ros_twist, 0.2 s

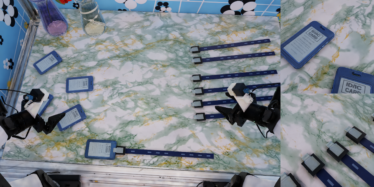R 295 -287 91, 55 64 -54, 76 -65 0, 63. L 277 312 86, 61 -58 -53, -69 -73 0, 92. Camera 3 -5 852, 39 1 -92, 1 -100 -1

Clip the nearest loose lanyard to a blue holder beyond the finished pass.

right_twist: {linear: {x: -0.032, y: 0.012, z: -0.009}, angular: {x: -0.01, y: -0.01, z: 0.42}}
right_gripper: {position: 0.062}
left_twist: {linear: {x: -0.039, y: 0.012, z: -0.018}, angular: {x: 0.07, y: 0.04, z: -0.27}}
left_gripper: {position: 0.092}
